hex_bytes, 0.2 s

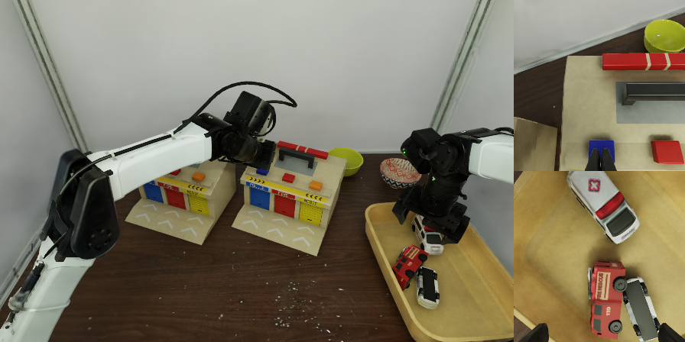R 359 541 476, 14 98 17, 75 1 -66, 80. L 13 480 659, 30 66 69, 91 1 -41, 0. Camera 669, 0 63 78, 100 0 0

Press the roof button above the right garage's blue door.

7FE7FE8057F37FA7FE16D800800800800800800FFF
